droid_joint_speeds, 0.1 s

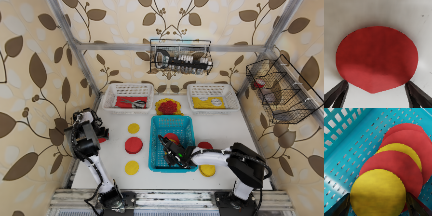R joints 59 104 55 -14 17 16, 240 8 25, 47 22 -86, 60 -79 12, 81. L joints 26 122 87 -60 -1 17, 341 468 16, -6 -1 -100, 14 -99 0, 86. Camera -99 76 900, 62 -1 -79, -1 -100 0

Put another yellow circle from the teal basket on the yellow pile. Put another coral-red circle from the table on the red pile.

[-0.11, -0.45, 0.28, -0.74, -0.13, -0.05, 0.18, -0.19, -0.33, -0.20, -0.17, 0.01, -0.18, 0.11]
